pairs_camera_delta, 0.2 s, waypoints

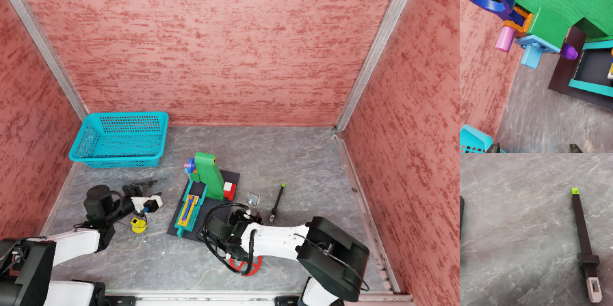R 73 199 861, 34 -30 89, 92 29 -26, 32. L -245 117 865, 66 -40 64, 25 92 31, 44. Camera 882, 1 -63 -78

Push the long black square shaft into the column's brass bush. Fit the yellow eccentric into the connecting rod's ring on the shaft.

R: position x=+20 y=+16 z=+11 rotation rx=-1.1 ry=-2.9 rz=+1.1 grip=+1 | L: position x=-7 y=+18 z=+4 rotation rx=-7.5 ry=-1.6 rz=-3.7 grip=-1
